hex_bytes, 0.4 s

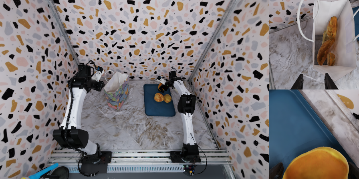R 289 852 750, -38 82 43, 61 -13 78, 98. L -221 578 523, 22 73 64, 93 4 -37, 34. Camera 896, 2 77 64, 100 -2 0

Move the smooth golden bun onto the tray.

80A7FB7FB80F7F67FF113800800800800800800A62
